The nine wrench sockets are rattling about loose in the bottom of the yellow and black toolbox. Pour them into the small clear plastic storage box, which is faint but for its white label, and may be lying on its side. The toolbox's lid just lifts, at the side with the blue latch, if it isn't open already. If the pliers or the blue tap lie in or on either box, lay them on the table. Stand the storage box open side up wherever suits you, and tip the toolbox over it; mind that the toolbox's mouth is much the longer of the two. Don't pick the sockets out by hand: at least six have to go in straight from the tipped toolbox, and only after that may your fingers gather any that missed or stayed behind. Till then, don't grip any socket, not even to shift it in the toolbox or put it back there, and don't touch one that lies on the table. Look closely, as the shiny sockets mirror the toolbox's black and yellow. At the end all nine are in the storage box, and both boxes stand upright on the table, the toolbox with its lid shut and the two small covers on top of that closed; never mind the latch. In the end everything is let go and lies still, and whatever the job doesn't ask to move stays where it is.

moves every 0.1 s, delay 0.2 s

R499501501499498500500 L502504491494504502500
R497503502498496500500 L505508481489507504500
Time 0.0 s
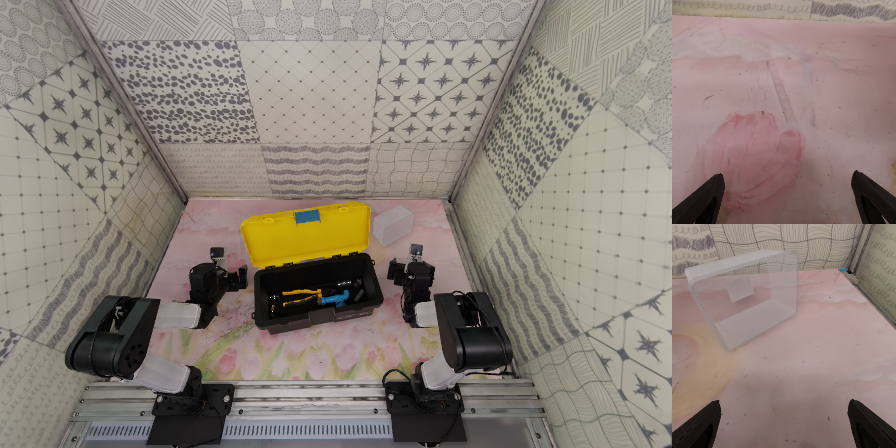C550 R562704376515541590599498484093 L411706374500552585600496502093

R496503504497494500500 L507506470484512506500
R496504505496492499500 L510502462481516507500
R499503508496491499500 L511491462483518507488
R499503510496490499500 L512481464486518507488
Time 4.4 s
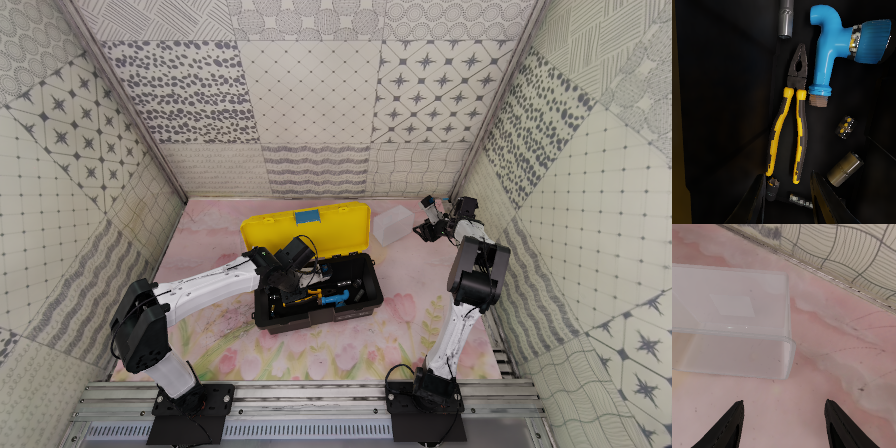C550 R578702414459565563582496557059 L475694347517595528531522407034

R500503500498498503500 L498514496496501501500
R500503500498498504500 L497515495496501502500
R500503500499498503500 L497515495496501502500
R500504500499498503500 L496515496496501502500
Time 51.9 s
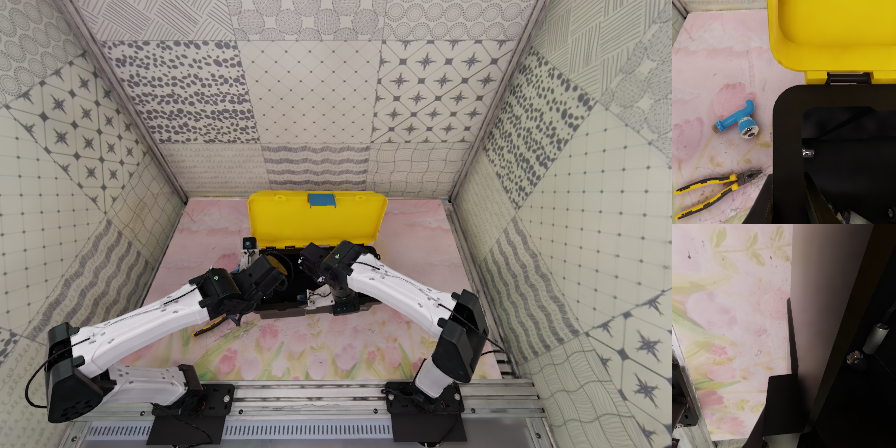C550 R509679330509598516487485598017 L445669349484569571599510512019

R500462538525501506490 L508432529523505508490
R500461539525501506490 L510428529524506507490
R499463536524500505490 L510433526522505507490
R499460540525501506490 L511428528524505507490
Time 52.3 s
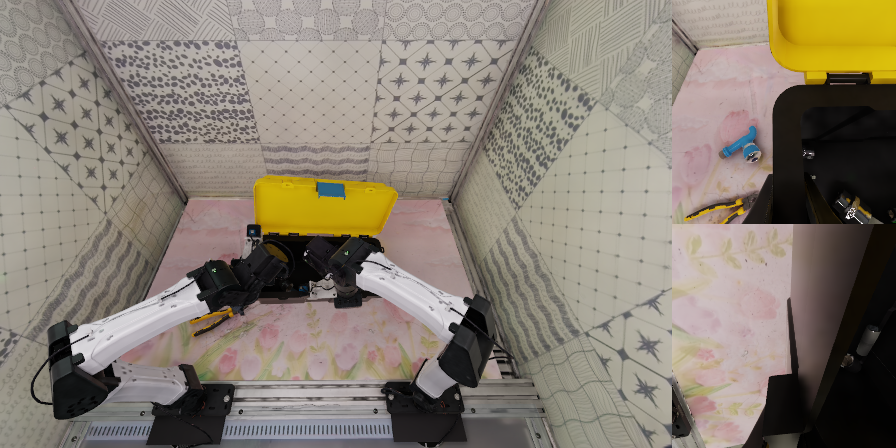C550 R509675334505597524493477597017 L447660355484561577599515508019

R499459542526501507490 L512424530524506507490
R498462538523500506490 L510431525522505506490
R498460540524500506490 L511427526523505506490
R498462534522499504490 L508435519521504504490
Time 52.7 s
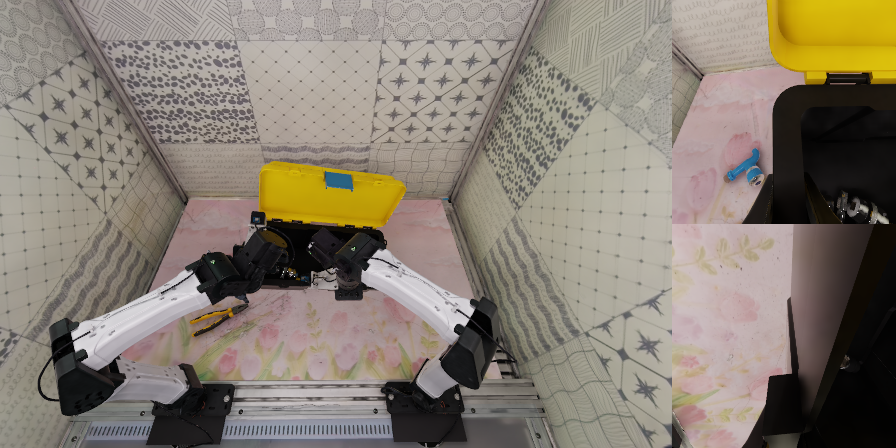C550 R509672339501595531498469595017 L449652361485554583598519505019

R497460540524500506490 L511429523522505505490
R498457545525501507490 L513424527524506505490
R498459540524500506490 L512430522522505504490
R498457542525500506490 L512427523522505504490
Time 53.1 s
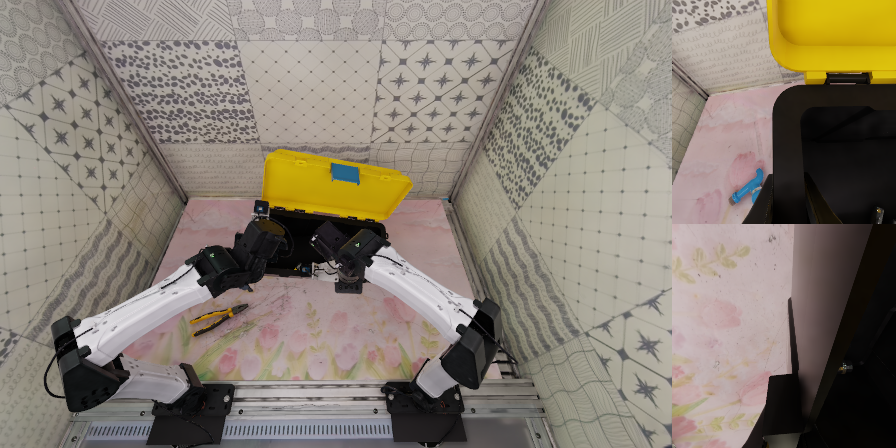C550 R509670344499593536503464593017 L450645367486548587597523503019

R497455545525501506490 L513424524523506505490
R498456540524500505490 L512429520521505503490
R498454544525501505490 L512426523522506503490
R497454545525501506490 L512426523522506503490
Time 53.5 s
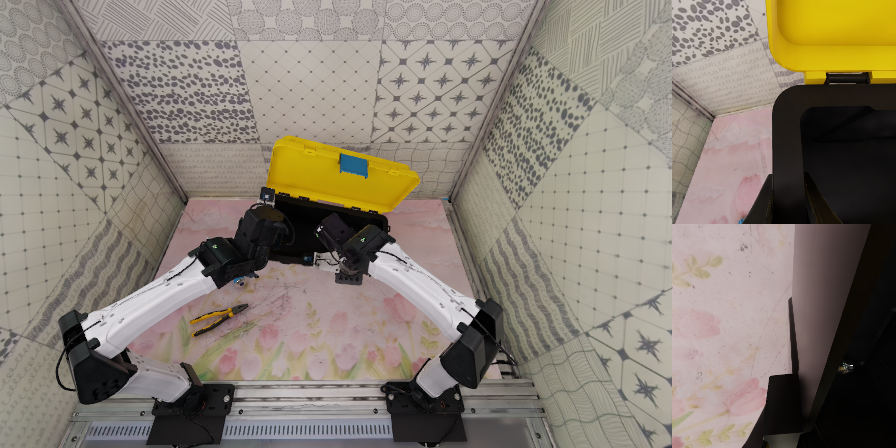C550 R509668350496591542508459591017 L452639373487542590596528501019

R496452552527503507490 L514422528524508505490
R496454546525501506490 L511429521522506503490
R495452549526502506490 L511426522523507503490
R496450549527502507490 L512424521523507503490
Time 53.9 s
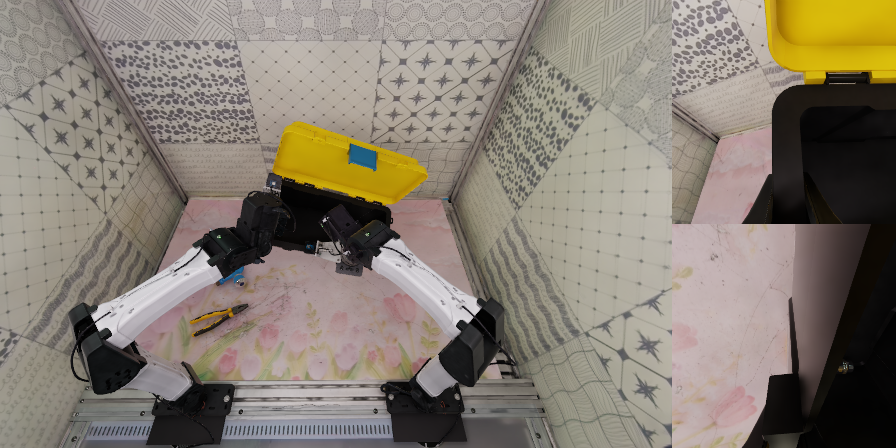C550 R509665358493587549516452587017 L456631381489533594594534499019

R496451544525501506490 L511428516521507502490
R496448549527502507490 L512424518523508503490
R495445556529503508490 L512420522524508503490
R495446551528502507490 L510423517523507502490
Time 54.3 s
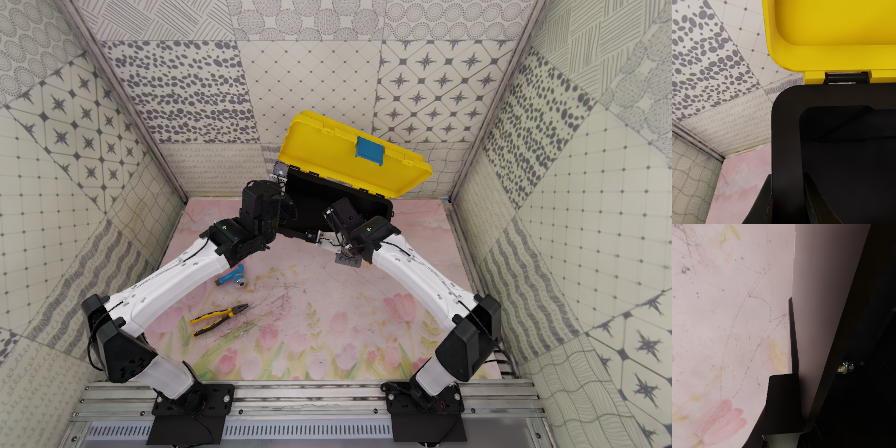C550 R509664364491584554521449583017 L458626388491527596592539497019

R496444552529503507490 L512422516524508502490
R496445541528502505490 L508428505522507500490
R496441551531503507490 L511422512524508502490
R497442546529503506490 L510425508523508500490
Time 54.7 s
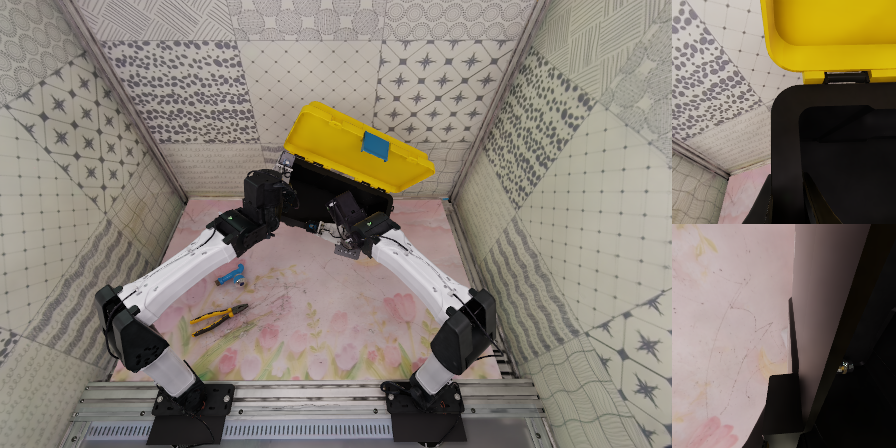C550 R508663372489581558527446580017 L461622395493522597589545496019

R497439556532505508490 L513420515525510502490
R497440549530504506490 L511425508524509500490
R497439543530503504490 L508427501523508499490
R498435545531503505490 L508423501524508499490
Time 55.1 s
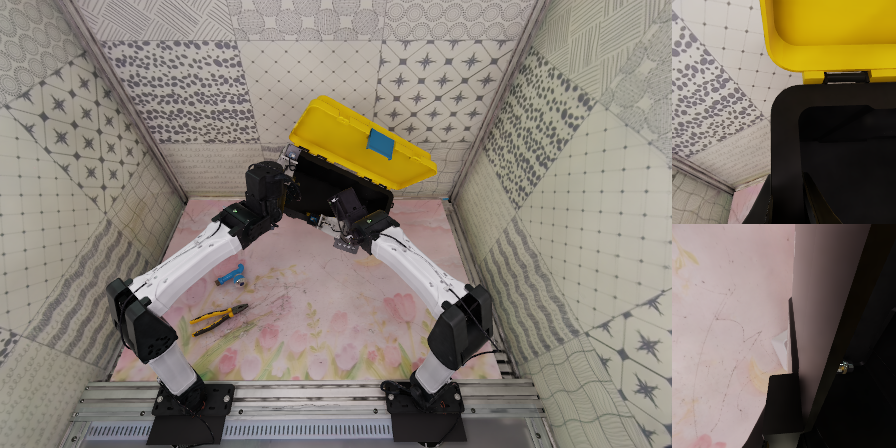C550 R508663377487578561532445577017 L463619400495518598587549496019

R499434541530503504490 L507423498523507498490
R500435539530503503490 L507425497522507498490
R500436534529502502490 L505430492521507496490
R500434547532504505490 L509424501524508499490
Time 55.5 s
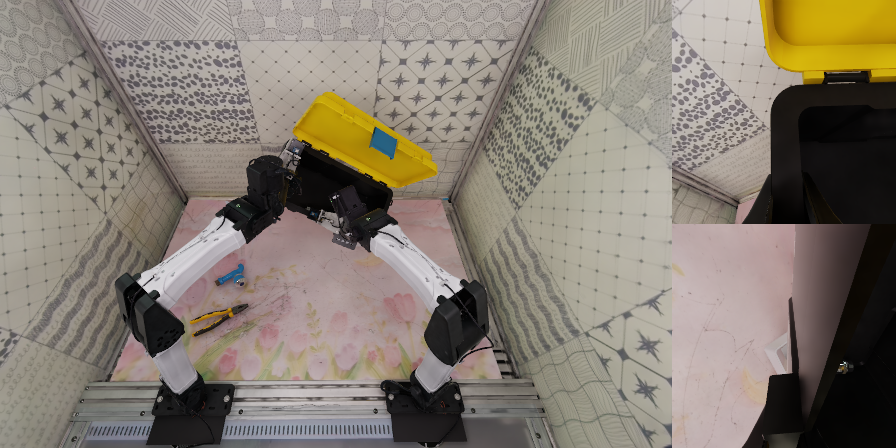C550 R507664381486575564536443574017 L464617405496515599585553495019

R500434546532504505490 L509424501524508499490
R500434544531504504490 L509425499524508498490
R500434536530503502490 L506429491522507496490
R500432532529502502490 L503428487521506496490
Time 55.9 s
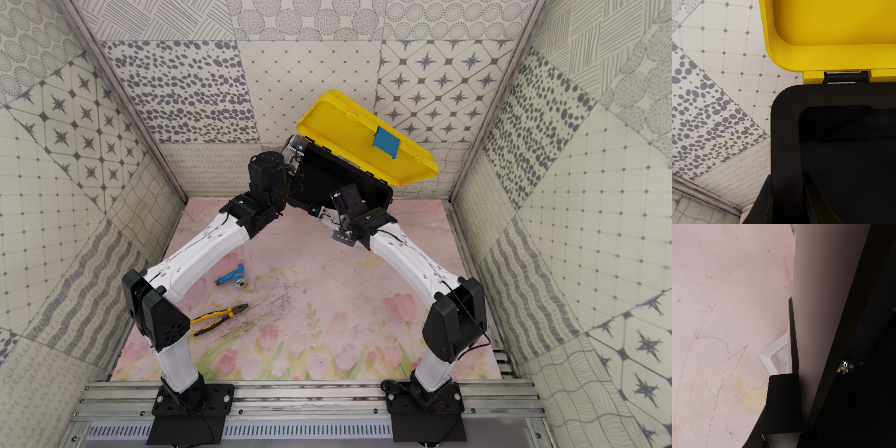C550 R507664385485573566539443572017 L466616408498513599583555495019

R501432531529502501490 L503428487522506495490
R501432531529502501490 L503428487521506495490
R501432545532505504490 L508424498524508499490
R501439542530504504490 L508432498522508499490
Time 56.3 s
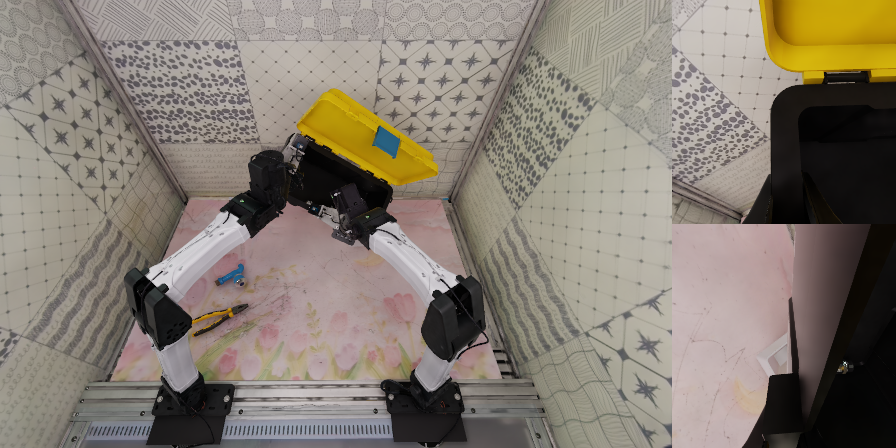C550 R507663386485572568540442571017 L466614409498511599583556495019

R502448548529506506490 L511442507521509500490
R502463555527506507490 L515457516520509502490
R503472562527507509490 L519463525520509504490
R502475558525507509490 L517468523518508503490
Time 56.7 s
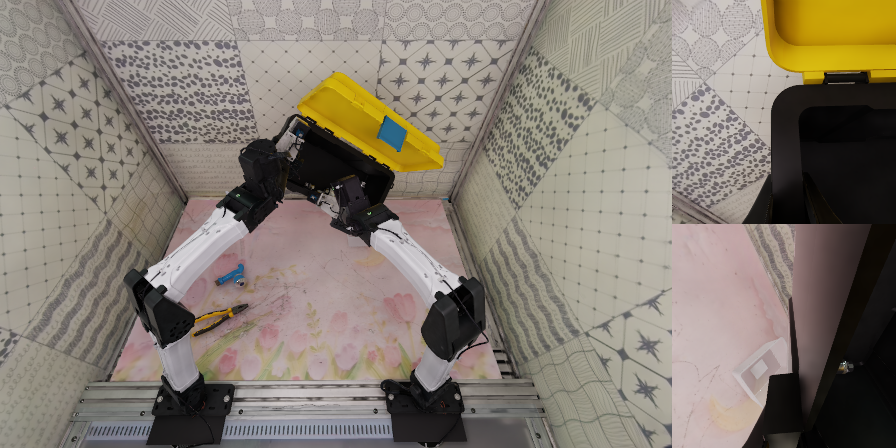C550 R506654393484561578544434561017 L468600409502497600581559500019

R500477553524506508490 L514469517518507503490
R499477546523505508490 L509469510517505502490
R499476543523504507490 L506467506517503501490
R501478537521503505490 L505469502516503500490
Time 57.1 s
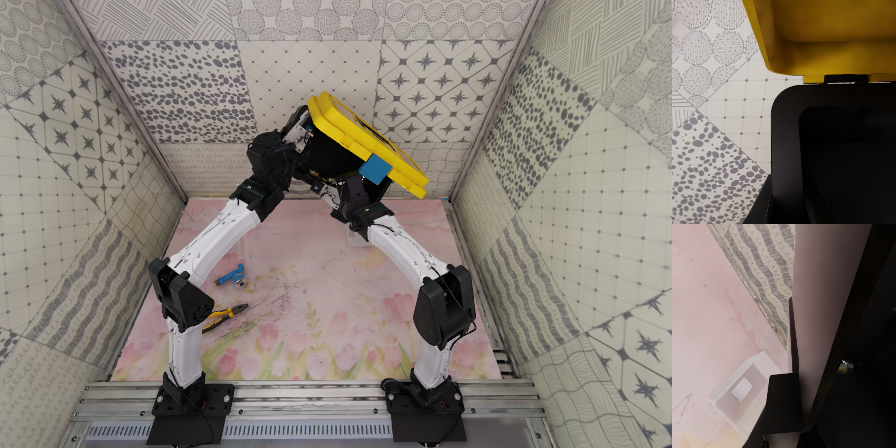C550 R506656405485553583552433552017 L473599419509489599577564500019

R502481532519503504490 L504473500515502498490
R503484528518503503490 L502475498513502498490
R504485525516503503490 L503476497513502497490
R505486523515503502490 L503477496512502497490
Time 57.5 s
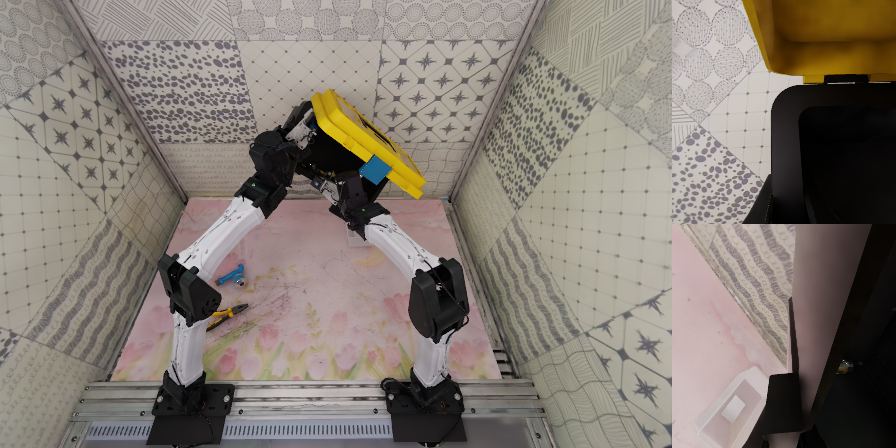C550 R505657411485547587556432547017 L475598422511484598574567503019

R505488520514503501490 L502479496511501497490
R506490519513503501490 L502481495510501497490
R506492518512503500490 L503483495509501497490
R507492517512503500490 L502483495509501496490
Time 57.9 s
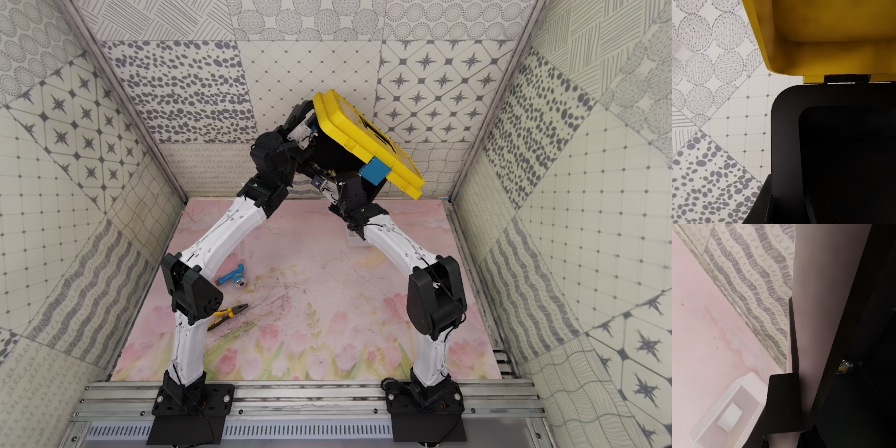C550 R505657413484545588557432546017 L475598423512482598573568504019

R507492517512503500490 L501482495509501496490
R507491516512503500490 L501482495509501496490
R507490516512502499490 L501481494509501496490
R506489516512502499490 L500480494509501495490
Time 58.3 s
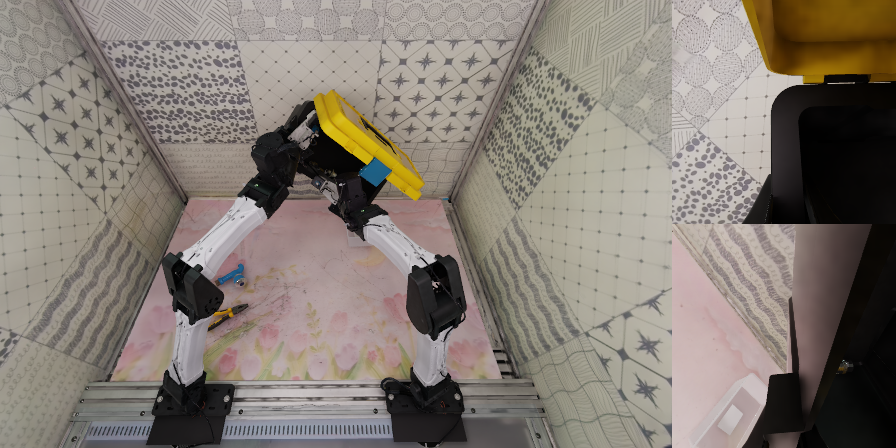C550 R505658413484545588558432545017 L476598423512481598572569504019

R506488516512502499490 L500480493509501495490
R506488515511502499490 L499480494508501495490
R505487513510502499490 L497481493507500495490
R504487511509502498490 L496481493506500495490
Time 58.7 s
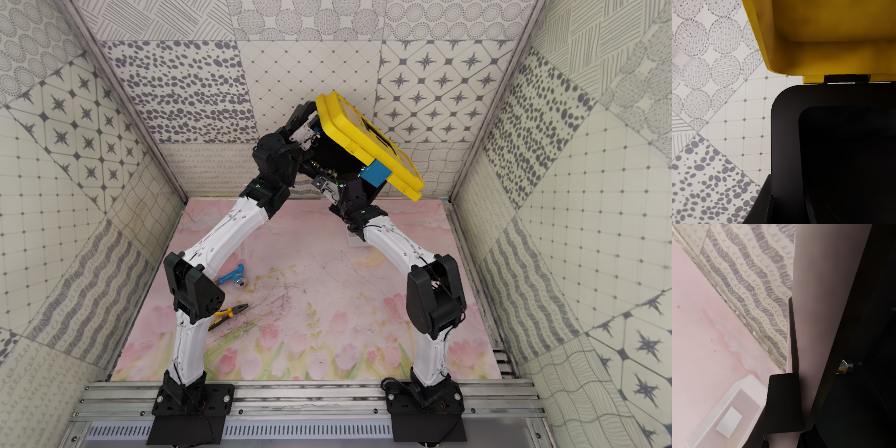C550 R506659414484543589559432544017 L477599423513480597572570505019

R503488509508501499490 L495483493505500495490
R502490507507501499490 L495485494504500495490
R502493505505501500490 L496488495503501495490
R500495503503501500490 L495490496502500496490
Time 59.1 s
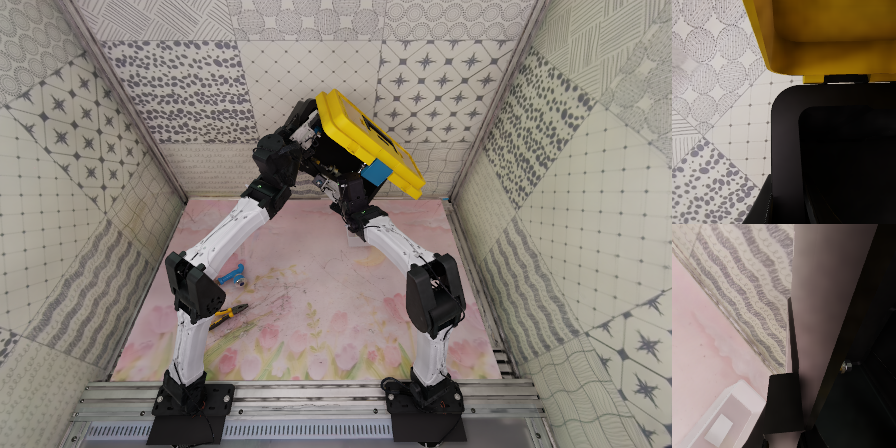C550 R506657416485539591558429540017 L477597423513476596572569507019

R499496502 L495492497501500496490
R498498501 L495493497500500497490
R498498500 L495494497500500497490
R499498500 L495494498
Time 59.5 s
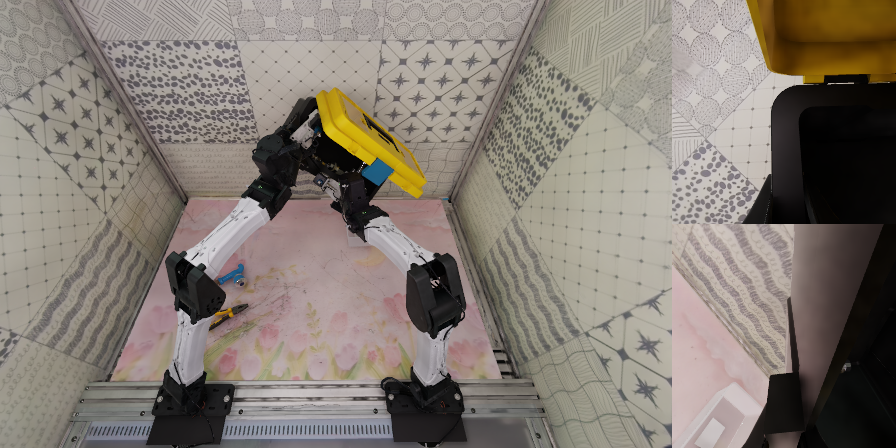C550 R507656417486536592558427538017 L478596422513474596573568508019

L495494497
R499498500 L495494497
R498499500 L495495497
R498499500 L496495497
R498499499 L496495497
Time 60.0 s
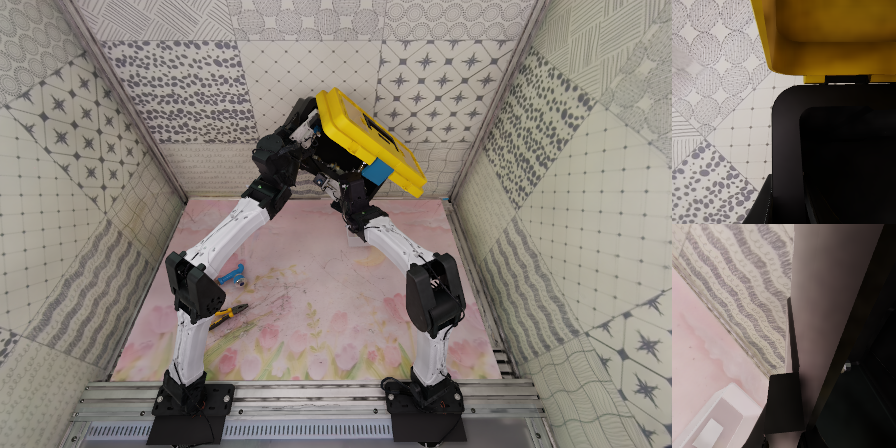C550 R507656417487536592557427537017 L478596422513474596574567508019

R498498499 L496493497
R498497499 L497493496
R498497499 L497493496
R497495502504500503490 L496490494504499499490
R496492505507500505490 L497488491508498499490
R494493510513500510490 L501490489512498503490
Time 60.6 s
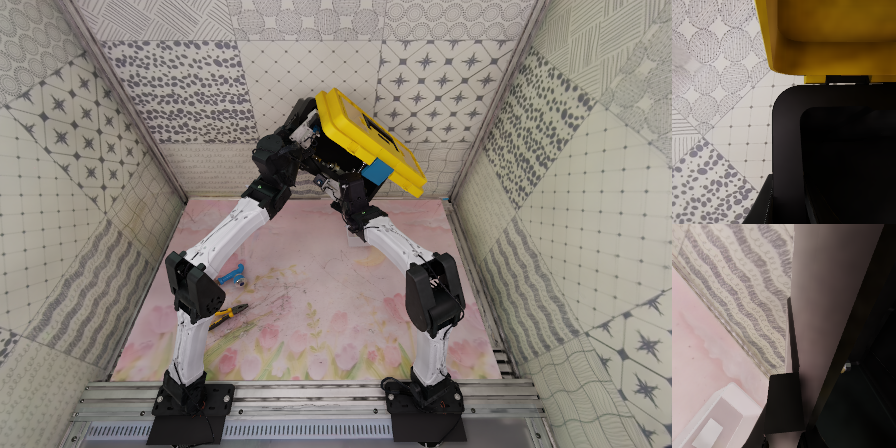C550 R507656418487536592557427537017 L477596423513475596574567507019

R495495514517500514490 L507493488516498506490
R497503516520500518490 L517500486518498510490
R499507517521500521490 L523503485519497512490
R501508513521499519490 L522505480520497510490
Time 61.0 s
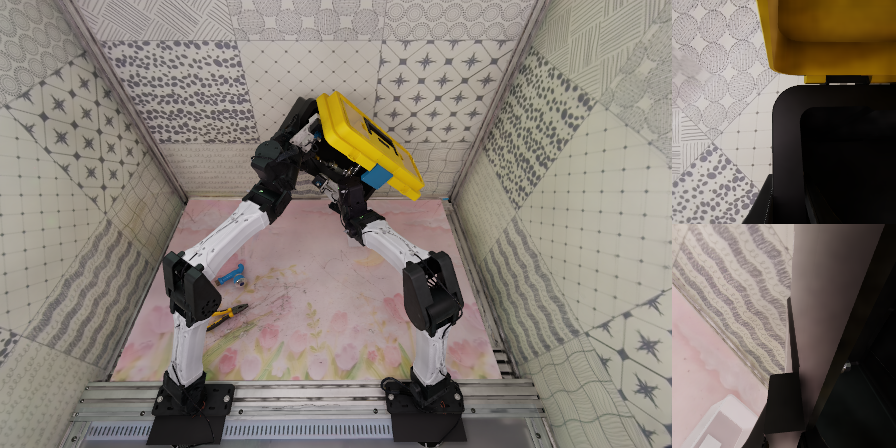C550 R505658419485528595561427531017 L479596420515469594571569512019

R502508510520499516490 L518505476520496507490
R504507507518499512490 L514509475518496504490
R503506504516498510490 L510510474517496504490
R503501500515497510490 L511507474515496505490
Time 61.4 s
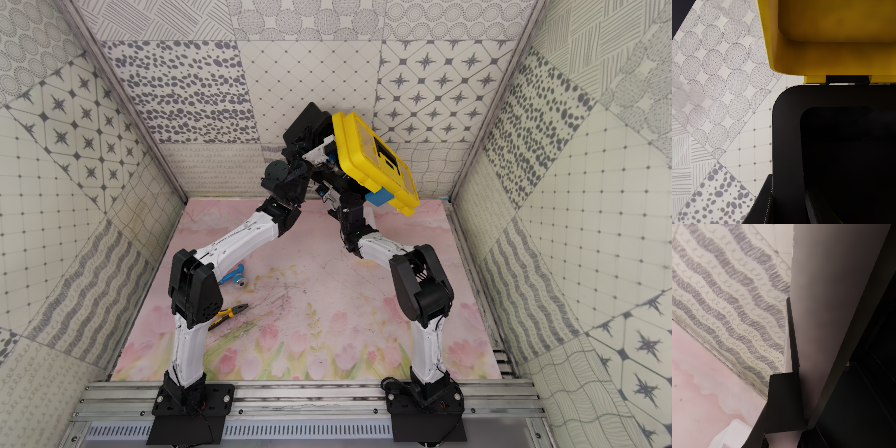C550 R505665423485514598570431521017 L486601416521460589562576519019

R504497498513497510490 L514504473513496506490
R505490496513497512490 L518497473513496507490
R506486495512497512490 L520494473512496508490
R508485494512497512490 L523493473511496509490
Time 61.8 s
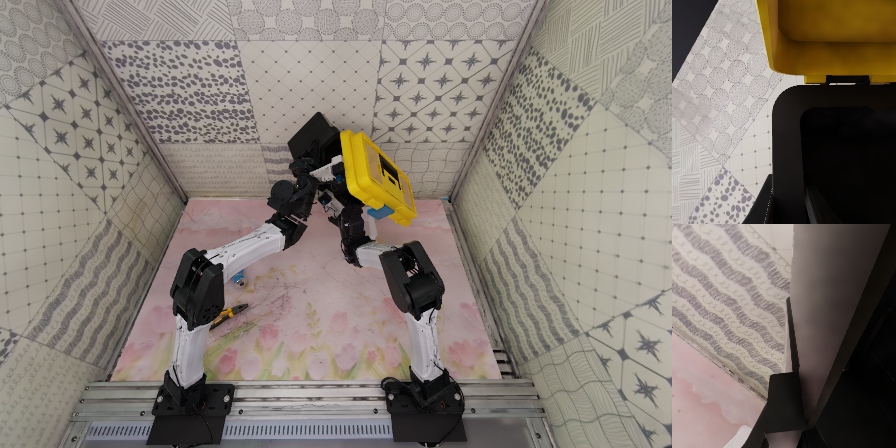C550 R505673423485503599575435513017 L491608410524453585557578527019

R508487493510496512490 L524495475510496509490
R508491493509496512490 L525499478509495509490
R507493493508494512490 L524501480508494509490
R506496493507494512490 L525504483507494509490
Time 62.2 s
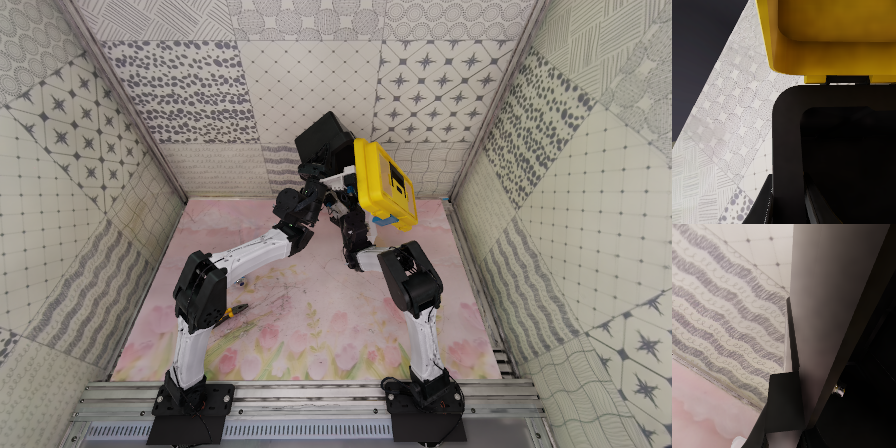C550 R507670422487491599581442506017 L499606402530447579550580534019

R507499493506493512490 L525507485506494509490
R507501494505493512490 L526509487505493509490
R507504494505492512490 L527511489505493509490
R507506494504492512490 L528513491504492509490
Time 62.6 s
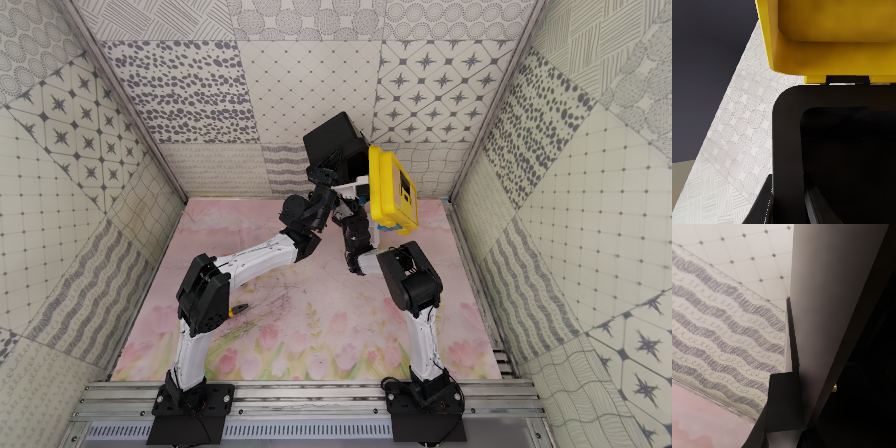C550 R509666420488482598586449501017 L506604395536444575542581541019

R508509495503491512490 L529515493504491509490
R508513495501490511490 L529518496503490509490
R508518496499490511490 L530523500501490509490
R506523497497489510490 L530526504500489509490
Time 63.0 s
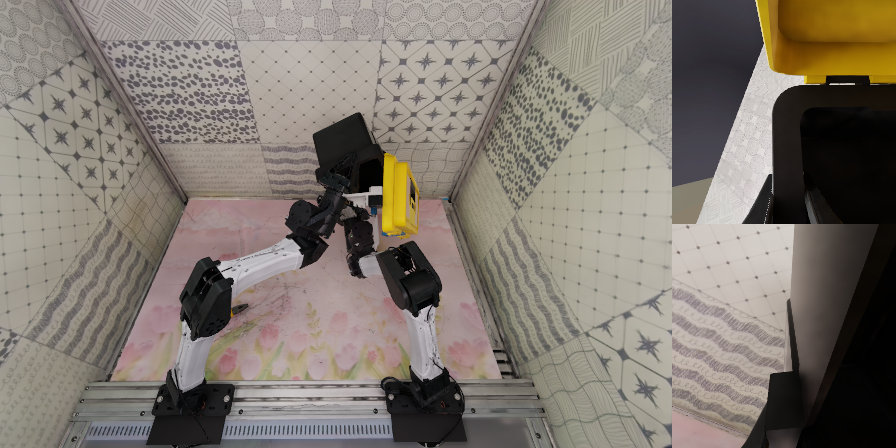C550 R511662417490470595591458496017 L514602387542441569535581548019

R504525499495488510490 L528528507499488509490
R501527501494488508490 L523528511499488507490
R499526502493488507490 L519526511499488505490
R498526502492488505490 L517525512498488504490
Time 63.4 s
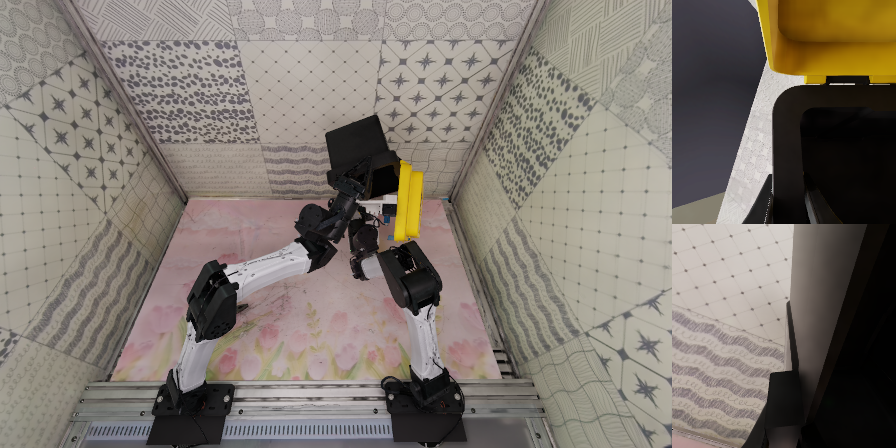C550 R515659415492463592594466494017 L523602382547442566528581552019

R497526502492488505490 L515525512498488504490
R497526502492488505490 L515524511499488504490
R497526502492489505490 L516524509499488504490
R498526502491489505490 L517523507500489504490
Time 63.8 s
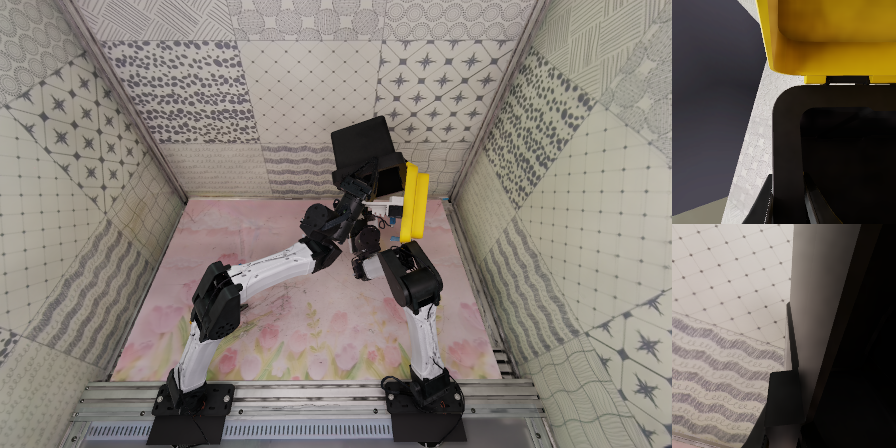C550 R516659415492461592595468495017 L525601381548442566526581552019

R498526501491490505490 L517522505500490503490
R498526501491490504490 L517522504500490503490
R498526502491491504490 L516522504501490503490
R497526502491491504490 L515522504501491503490
